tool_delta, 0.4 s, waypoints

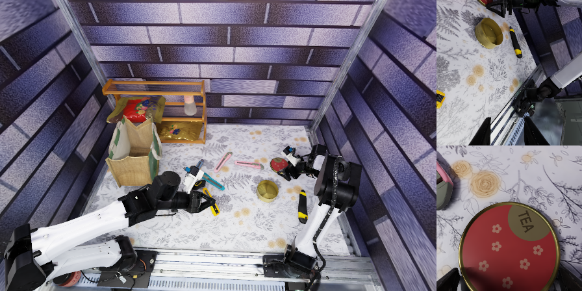R 338 835 535, -46 75 48, 73 2 68, 93. L -33 646 276, 85 49 18, 51 -73 -46, 32. Camera 849, 0 77 63, 100 0 0

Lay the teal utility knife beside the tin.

R505501496499497498501 L505508499497502502499
